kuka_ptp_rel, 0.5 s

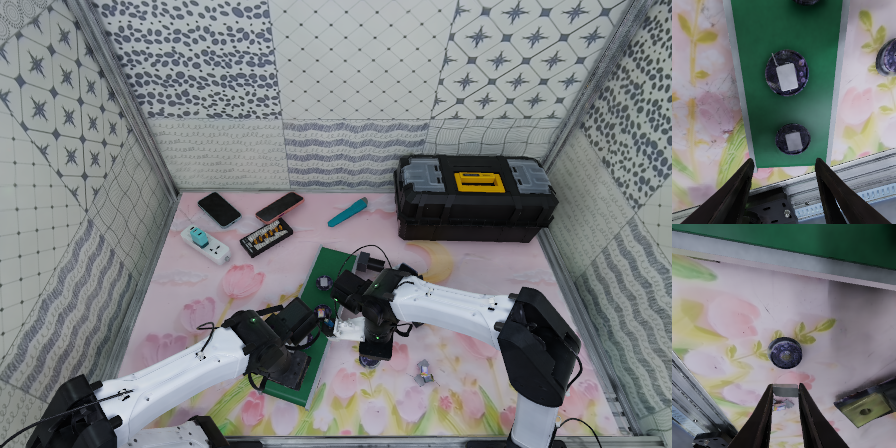R joints 52 108 78 -60 1 -28, 207 -29 66, -1 -1 -100, 99 -17 -1, 23. L joints -47 68 44 -56 -6 -25, 156 163 85, 15 -7 -99, -35 -94 1, 60. Camera -111 59 887, 64 0 -77, 0 -100 0

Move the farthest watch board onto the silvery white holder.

R: PTP_REL {A1 -0.18, A2 0.66, A3 -1.16, A4 1.68, A5 -0.34, A6 -0.04}
R: GRIP(16.9)
L: PTP_REL {A1 -0.09, A2 0.12, A3 -0.03, A4 0.11, A5 -0.02, A6 -0.06}
L: GRIP(59.4)
